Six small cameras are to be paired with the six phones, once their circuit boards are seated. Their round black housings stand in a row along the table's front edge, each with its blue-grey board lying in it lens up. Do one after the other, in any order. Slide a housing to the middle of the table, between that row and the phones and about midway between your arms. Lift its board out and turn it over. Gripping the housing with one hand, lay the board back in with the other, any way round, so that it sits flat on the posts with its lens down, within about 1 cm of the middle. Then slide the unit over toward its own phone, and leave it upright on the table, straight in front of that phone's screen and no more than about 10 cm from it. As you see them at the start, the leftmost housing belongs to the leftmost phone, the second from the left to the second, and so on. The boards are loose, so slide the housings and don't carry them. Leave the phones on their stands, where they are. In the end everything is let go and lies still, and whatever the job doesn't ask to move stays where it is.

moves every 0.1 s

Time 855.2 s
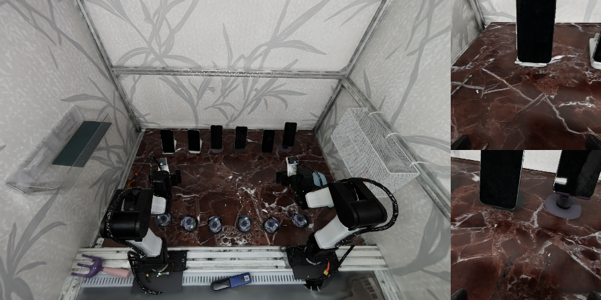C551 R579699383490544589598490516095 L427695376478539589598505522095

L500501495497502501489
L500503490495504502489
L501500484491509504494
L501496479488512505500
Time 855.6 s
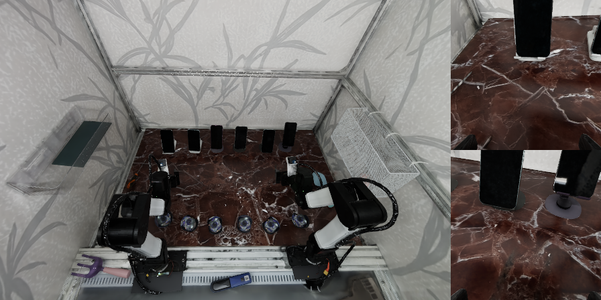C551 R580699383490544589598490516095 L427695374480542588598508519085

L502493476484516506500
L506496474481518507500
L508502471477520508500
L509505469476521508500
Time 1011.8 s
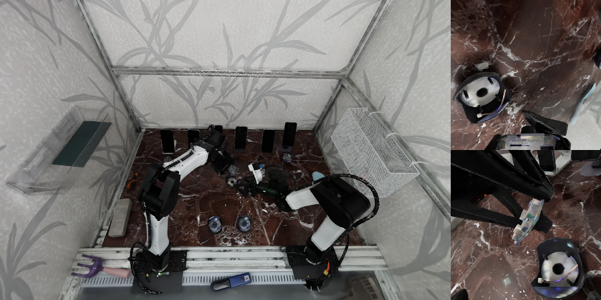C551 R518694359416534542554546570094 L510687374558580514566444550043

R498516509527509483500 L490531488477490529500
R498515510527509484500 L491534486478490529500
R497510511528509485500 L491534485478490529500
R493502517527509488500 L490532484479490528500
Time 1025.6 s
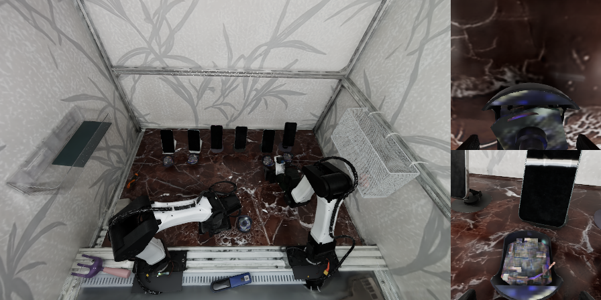C551 R564705392474532591596499528081 L491707310503600500599497516080

R502492490 L502510498
R501492493 L502510498
R501493495 L502508498
R501495495 L501506498
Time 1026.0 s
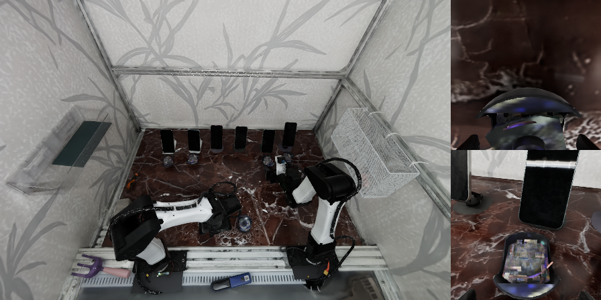C551 R565704391474532591596499528081 L492708310504600501599496517080

R501497495 L501505498
R501497495 L500505497
R500497495 L500504497
R500496495 L500502498
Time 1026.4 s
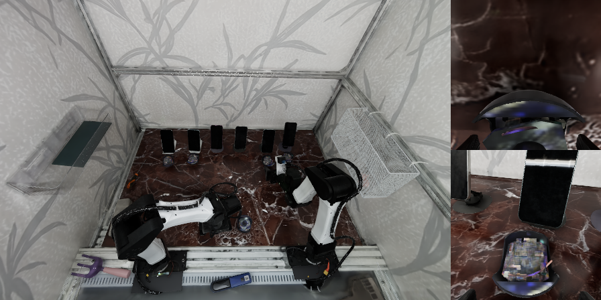C551 R565704391474533591596499528081 L492709309503600500599497517080

R500497496
R500498497
R500501498
hold
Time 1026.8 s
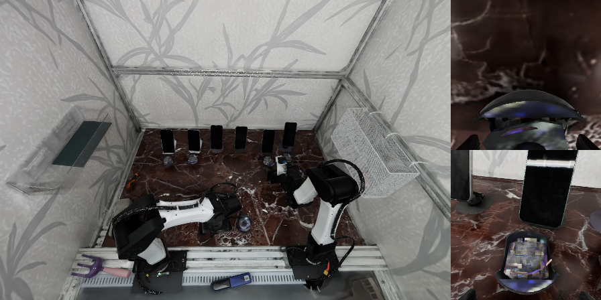C551 R565703390474533591596499528081 L492709309503600499599497517080

hold
hold
hold
R496497497499499503492 L500500500501500500470
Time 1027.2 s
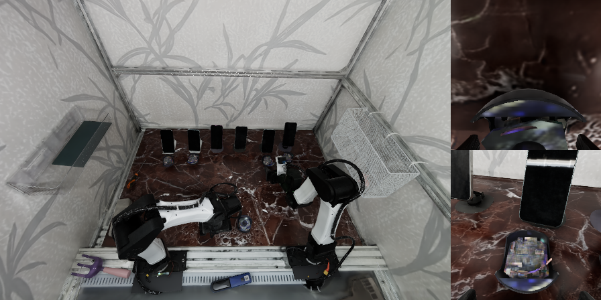C551 R565703390474533591596499528081 L492709309503600499598497517080

R493494494497497507492 L500500500501500500470
R489486487493496512495 L502497503501501499485
R486480481490494516500 L505495506502501498494
R484477476486493519500 L505494507502502498494
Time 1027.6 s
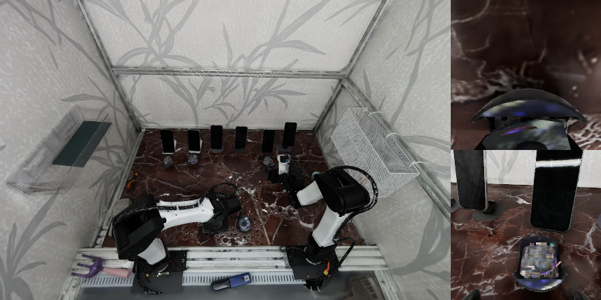C551 R562695386467532589594510532074 L492709309503600499598497517057

R482481472482492521500 L506494508502503498494
R482484474480492522500 L508493517502506499504
R482484476479491522500 L509492525502509499500
R487495484482494516500 L509492524502508498500
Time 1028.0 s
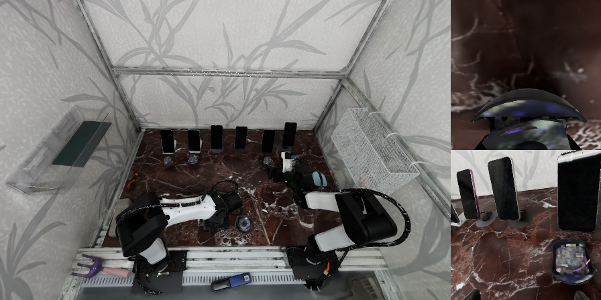C551 R558686380454533583588531536074 L493709311503600499599498514057

R488498488483493516500 L509492530502513499500
R489498490483493517500 L509493537501518500500
R491497493487494514500 L509493533501516500500
R491492494489494515500 L510494536502519500500
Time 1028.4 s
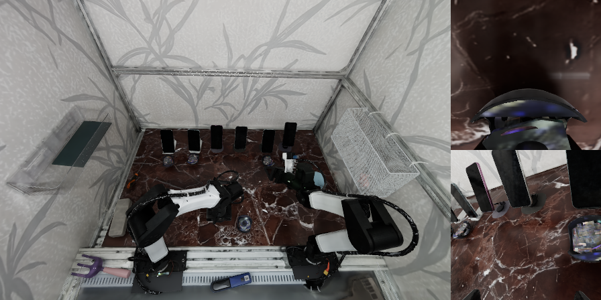C551 R556686375444538573579551534074 L495709322503600499600497502057

R490492495489493516500 L509494536502522500500
R492493497490494515500 L509494536501520500500
R491492497489494516500 L509494541502521500500
R490493497488493517500 L509493541501523500500
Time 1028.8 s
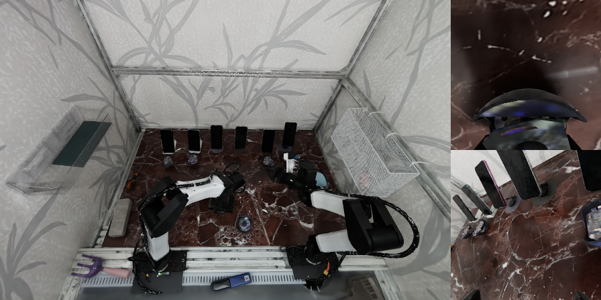C551 R554685373435537567569566531074 L499709333502600498599497484057

R491494498489493515500 L509494537501521500500
R491493498490493516500 L509495540501521500500
R491493497490492517500 L508495540501523501500
R492493498491493515500 L508495537501521501500
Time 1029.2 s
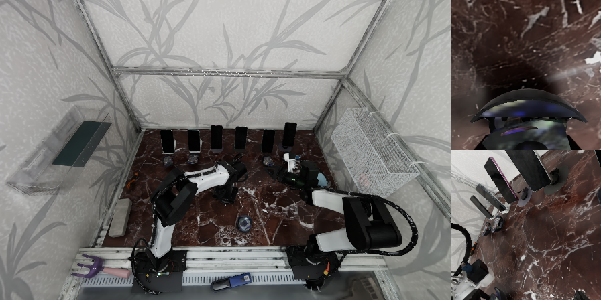C551 R553685370427534559557578525074 L502709345502600498594497466057

R492492498491493516500 L507495539501521500500
R491492496491492517500 L506494540501522501500
R492493497492493515500 L506495536501520501500
R492495493490493517500 L506495536501520501500
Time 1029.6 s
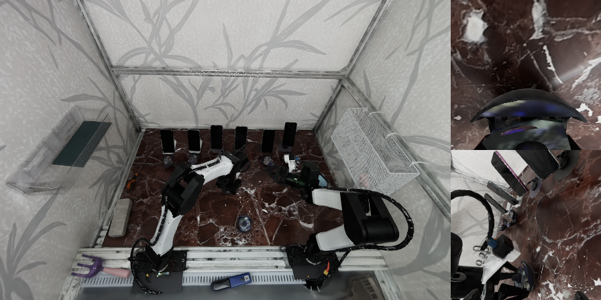C551 R552684369420529553545587520074 L506709355502600499587497451057

R492497490488492518500 L504496533500520501500
R494499491490494515500 L503496528500516501500
R496499493492495511500 L500496522500513501500
R497497496497497506500 L499497508500508501500
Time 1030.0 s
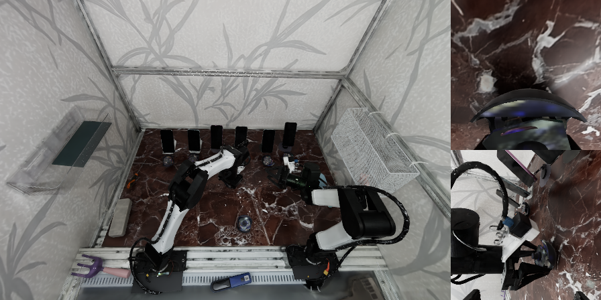C551 R551683366414522546530595511074 L508709364502600498578497438057

R498498499499498504500 L502499500500505501500
L500490503502503499528
L498482508503503498528
R499502501 L497479508503502498517
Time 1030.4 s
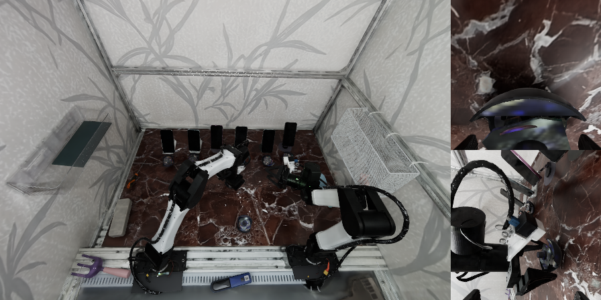C551 R550682366413520545527596511074 L508709364501600497577497436084

R500503501 L499477507504502498500
L500474508506501496500
L500472508509501494500
L502469511513501490500
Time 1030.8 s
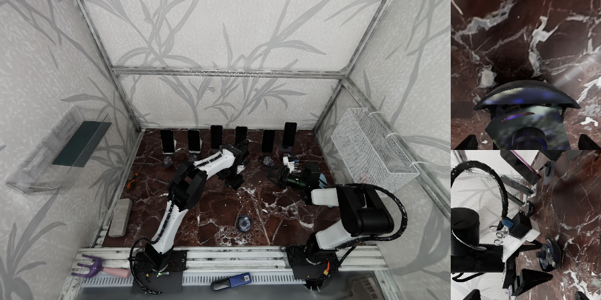C551 R550683366413519544527596511074 L507708364502600498576498435084

L504468513517501487500
L507472518521498485500
L510475522524494484500
L514480524524489485482
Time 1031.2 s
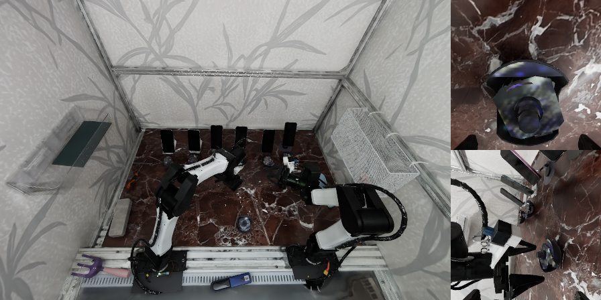C551 R550683366413519544527596511074 L506703362510599509576498435084

L517483525524485486482
L518486524520484488490
L516488521517485490500
L514487520515486490500
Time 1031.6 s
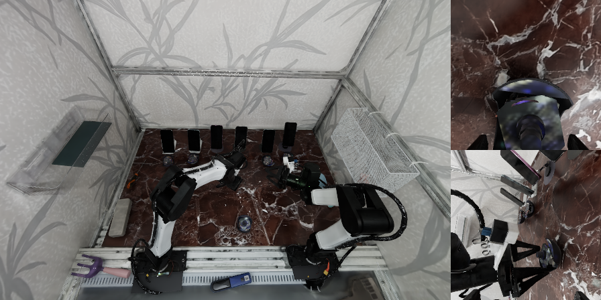C551 R550683366413519544527596511074 L509705365515596525585500447066

L510487519513488492500
L509486516511490492500
L511484514510492492500
L510484512509494493500
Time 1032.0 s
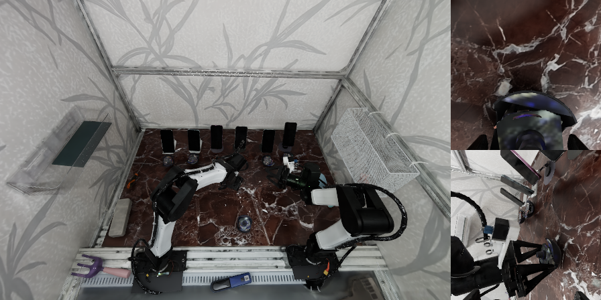C551 R550683366413519544527596511074 L510707366516594531589499455066

L508483511508496494500
L506482511507497495500
L505482510507498496500
L504483510507499497500
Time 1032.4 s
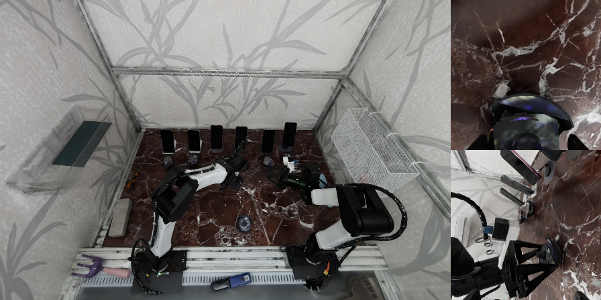C551 R550683366413519544527596511074 L511707367517593532590498457066

L504482510507499497500
L504484509506499497500
L503488506504499498500
L502495503
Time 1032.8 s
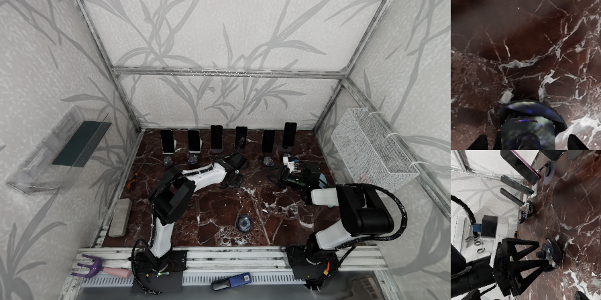C551 R550683366413519544527596511074 L511703369519591537590498457066

hold
hold
hold
L501500500500501500466
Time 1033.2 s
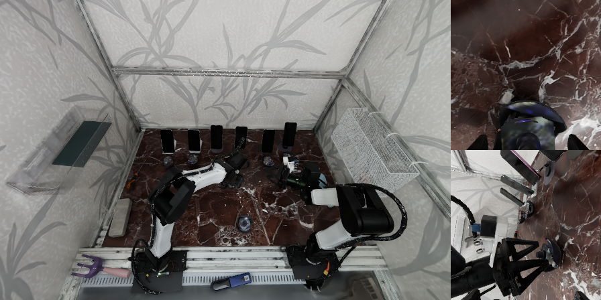C551 R550683366413519544527596511074 L511703369519591537591498458058

L501500499500501500466
L500501499500501500482
L500501498
hold
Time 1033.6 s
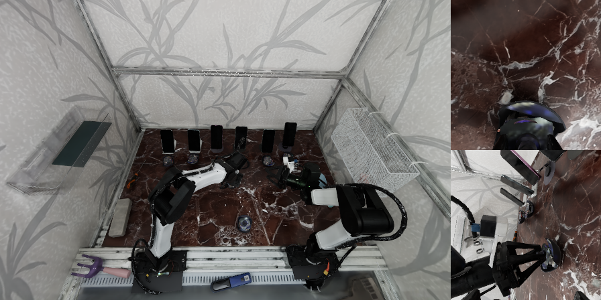C551 R550683366413519544527596511074 L512703369519591538591498458033

L499501498
L499501498500500500476
L499501498500500500476
L499501498500500500488
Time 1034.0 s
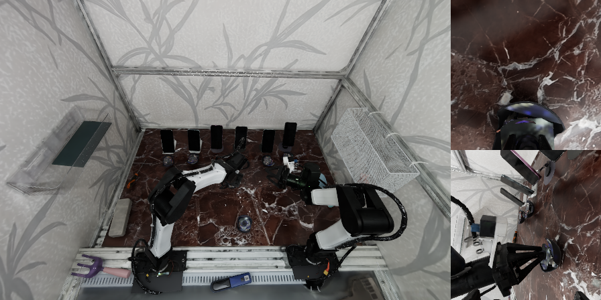C551 R550683366413519544527596511074 L512703369520590538590498457019

L498501498499500500490
L498501498499500500490
L499501498499500500490
L499501499
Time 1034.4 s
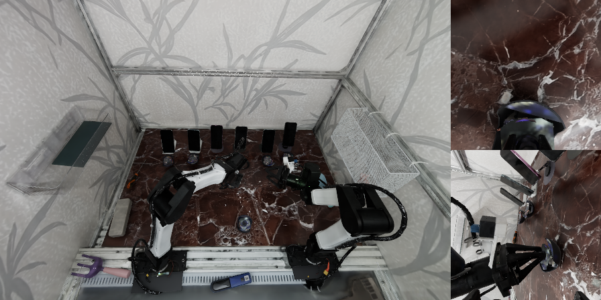C551 R550683366413519544527596511074 L512703369520590538590498457019

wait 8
L500501498
hold
hold
hold
L498499500498500498490
L497497500497500495490
L498490500495499491490
L498483501495499487490
L499478503494498482490
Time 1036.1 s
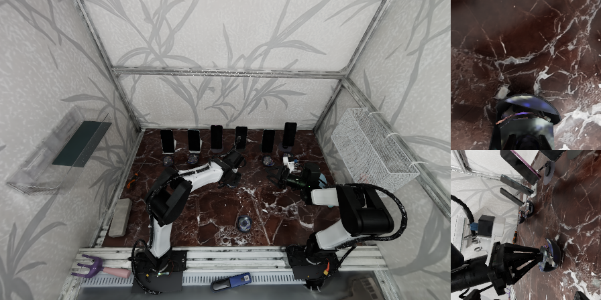C551 R550683366413519544527596511074 L511701368527591533590488458019

L500476503494498478490
L501478503493498475490
L502480504493498473490
L505479505493499472490
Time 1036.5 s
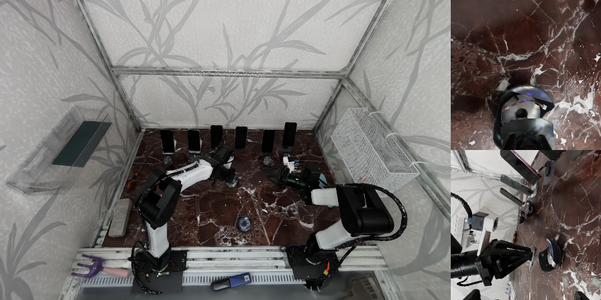C551 R550683366413519544527596511074 L508696367544586526587466464019

L506478506494499470490
L507475507494499469490
L507474506495499469490
L507472507495500469490
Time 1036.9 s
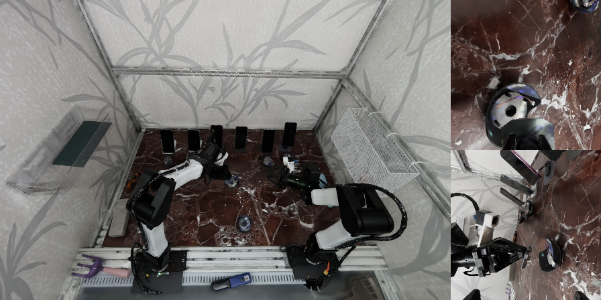C551 R550683366413519544527596511074 L506694367563575520577442473019

L507471507496500468490
R497495503502499500500 L508477507495500469490
R494490505504498500500 L508483506494500469490
R489491505503496501495 L509484506494500469490
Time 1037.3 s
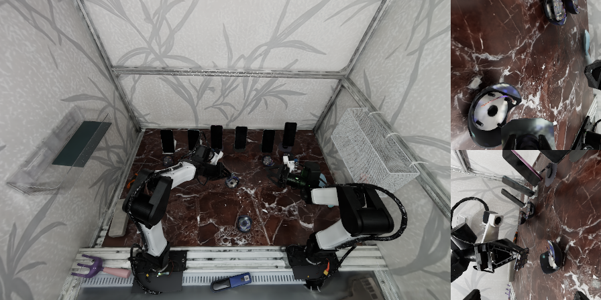C551 R550681367412519545527595513073 L506690367580557517559421483019

R484494502500495503495 L509487506494500469490
R470498499496490506500 L508489506494500470490
R459498497494486510500 L507489506494500471490
R466494499496488509500 L506487507498501477490
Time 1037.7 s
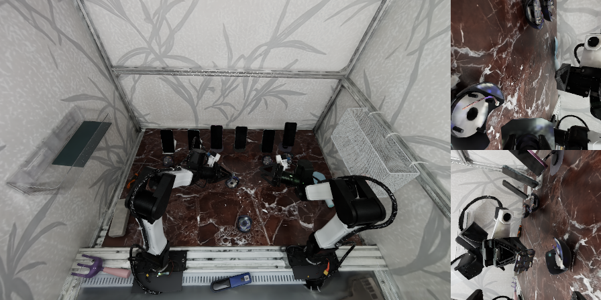C551 R542684368408517536522597509069 L507691367592537515538408495019

R464490498496487511500 L507484507499501478490
R461487497496486512500 L507484506500501478490
R462488497496487512500 L506488504500501480490
R459490494495486512500 L504490505499499480490
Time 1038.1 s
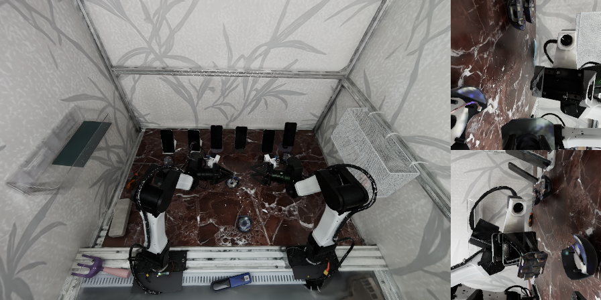C551 R531684368403511524512599504069 L509690367597521514521402501019

R462488495495486512500 L502487507500498481490
R464488496496487512500 L501485507501498482490
R468488497497490510500 L500482506504499485490
R475489497498494508500 L499479505506499488490
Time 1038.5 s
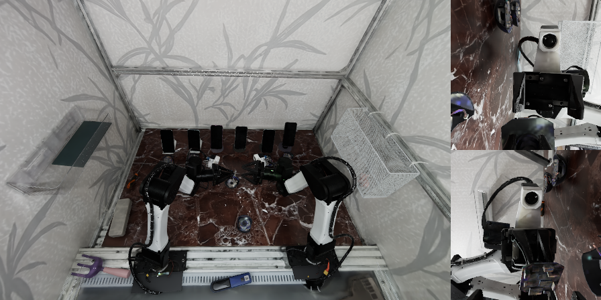C551 R521683369401502513502600498069 L510688369598507516507400506019

R478489498499496506500 L499480503507499490490
R482491499500498505500 L498484502506500492490
R487493500500499504500 L498491502505500494490
R489497499 L498496501504500496490
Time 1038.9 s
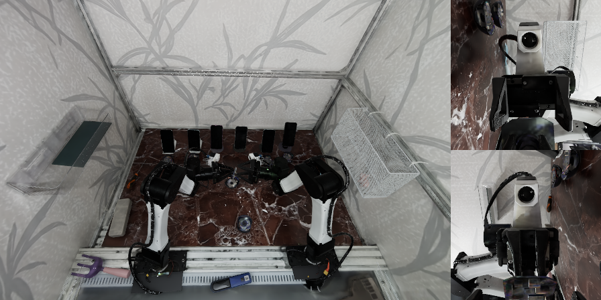C551 R516682368400499510499600497069 L510683369599500517500400503019

R489499498499500502500 L498499502503500498490
R488500497 L498501502503500499490
R488500496499499501500 L498502502503500499490
R488501497 L498502502503499499490
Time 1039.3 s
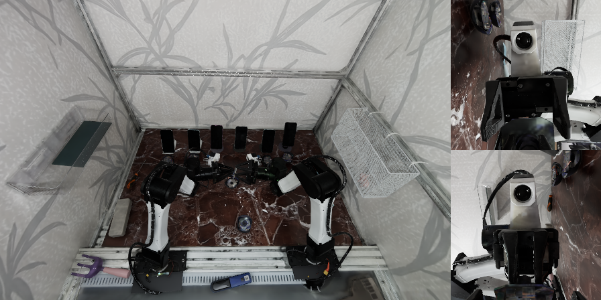C551 R513682368400498509498600496069 L510683369599499517499400502019

R491500498 L498502502
R493500498 L498501502
R495500498 L499499501
R496499498
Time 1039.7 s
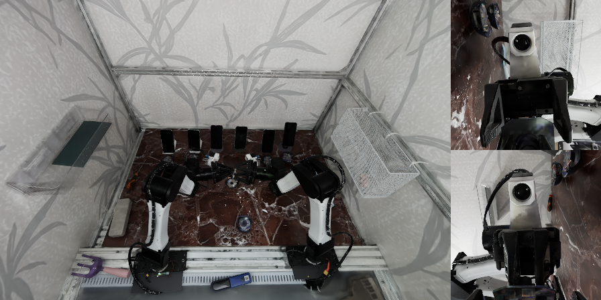C551 R513682368400499509498600496069 L510683369599498517498400500019

R496499498
R496499498
R497499498
R498499499
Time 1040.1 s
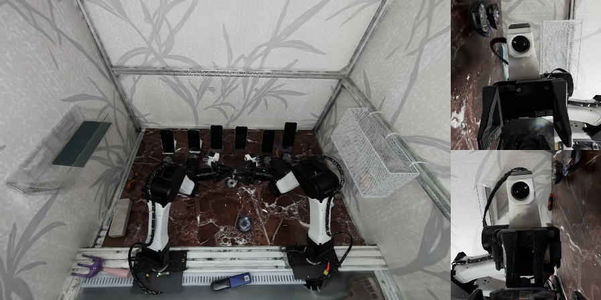C551 R512682367400498509498600496069 L510683369599498517498400500019

hold
hold
hold
hold
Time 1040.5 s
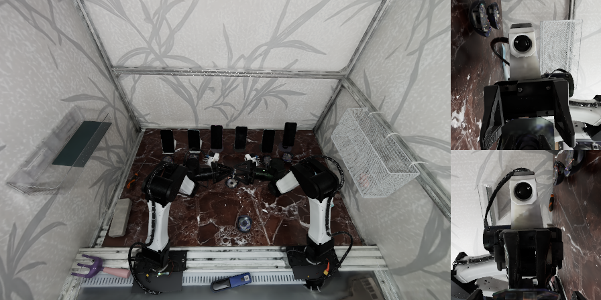C551 R512682367400498509497600496069 L510683369599498517498400500019

hold
R500501500499500499495 L500501500500501500505
R500501500499500499495
R500501500499500499490
R500501500499500499490
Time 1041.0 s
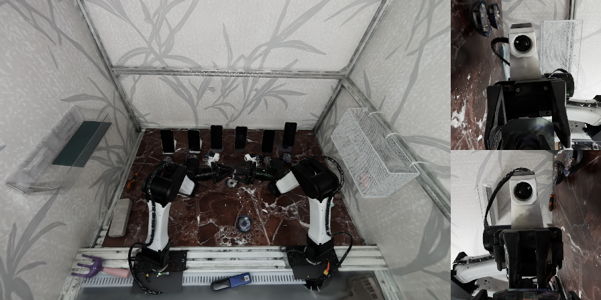C551 R511682367400498509497600496060 L510683369599498517498400500019

R500501500499500499490
R500500500500500500490
R500499500501500500490
R500498500501500500490
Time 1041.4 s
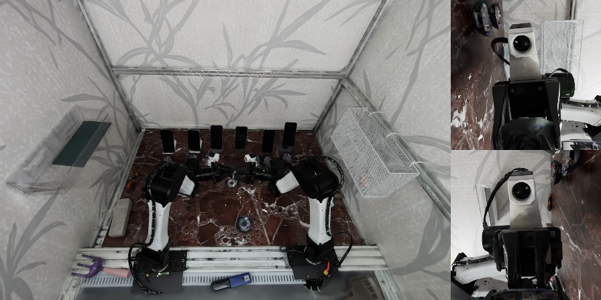C551 R511683367400498509498600495045 L510683369599498517498400501019

R500498500501500500490 L500498501
R500498500501500500490 L500498501
R500498500501500500490 L500498501
R500498500500500500495 L500498501
